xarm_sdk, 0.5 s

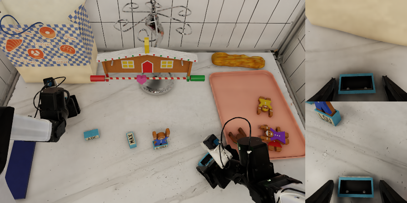R 239 -178 20, 50 49 -72, 69 -72 -1, 74. L 465 332 16, 77 26 -59, 32 -95 0, 73. Camera 4 5 714, 56 -1 -83, -1 -100 1
right.set_servo_cartesian([239.2, -178.2, 20.4, -179.5, -44.2, 43.4])
right.set_gripper_position(675)
left.set_servo_cartesian([465.0, 332.2, 15.9, -179.6, -54.2, 18.3])
left.set_gripper_position(665)

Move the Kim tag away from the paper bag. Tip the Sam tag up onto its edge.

right.set_servo_cartesian([238.4, -178.0, 20.1, -179.3, -44.3, 43.3])
right.set_gripper_position(133)
left.set_gripper_position(115)
